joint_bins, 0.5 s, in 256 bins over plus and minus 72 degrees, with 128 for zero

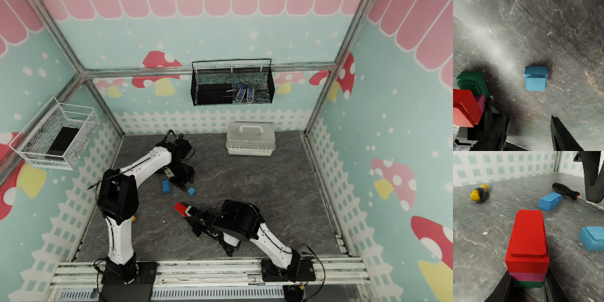R joints 64 132 35 83 6 2, 220 102 18, 52 82 -24, 84 -54 0, 31. L joints -25 120 98 -70 14 -83, 337 106 86, -14 -20 -97, 86 -50 -2, 47. Camera -100 -79 898, 62 0 -79, -1 -100 -1

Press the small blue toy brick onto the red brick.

128 128 128 128 128 128 0 128 130 126 131 128 128 131
